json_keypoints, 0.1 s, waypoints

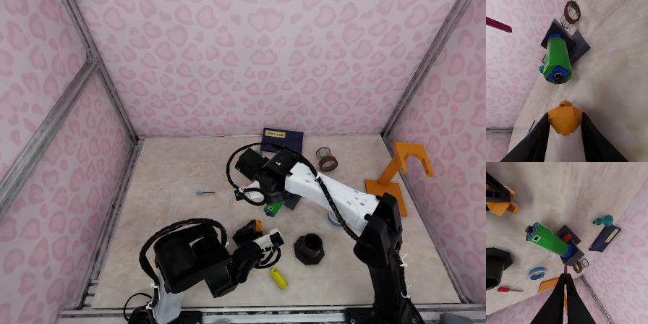R 349 -20 176, 47 -18 -86, 88 22 43, 4. L 275 40 46, 89 -33 -33, -45 -48 -75, 43. Camera -108 85 871, 63 -1 -78, -1 -100 0
{"right": {"points": [292.6, 1.7, 279.4, 338.5, -23.0, 170.7, 359.4, -17.6, 180.9]}, "left": {"points": [168.3, 78.8, 85.1, 260.3, 24.7, 21.8, 289.1, 54.7, 69.4]}}

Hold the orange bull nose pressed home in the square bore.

{"right": {"points": [292.4, 1.5, 279.4, 340.9, -23.3, 172.0, 358.3, -18.8, 180.7]}, "left": {"points": [177.2, 66.5, 96.9, 280.3, 17.5, 58.6, 289.0, 28.5, 72.9]}}
